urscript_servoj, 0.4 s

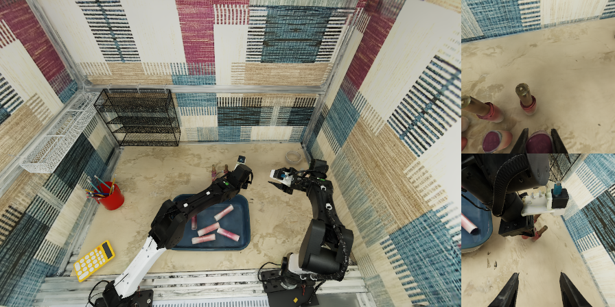R joints -25 79 57 -34 -61 -86, 342 -307 206, 62 66 -42, 77 -41 50, 44. L joints -54 147 128 -22 -25 -18, 451 -190 88, 74 -31 -60, -39 -92 -2, 24. Camera -116 -48 911, 65 -10 -75, -14 -99 2
servoj([-0.4440, 1.3749, 0.9877, -0.5863, -1.0573, -1.5059]) # right
rq_move(134) # right
servoj([-0.9457, 2.5668, 2.2413, -0.3786, -0.4368, -0.3145]) # left
rq_move(191) # left

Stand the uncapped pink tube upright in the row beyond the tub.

servoj([-0.4466, 1.3370, 0.9573, -0.5732, -1.0374, -1.4963]) # right
rq_move(135) # right
servoj([-0.9283, 2.6521, 2.2077, -0.2467, -0.4306, -0.3123]) # left
rq_move(255) # left
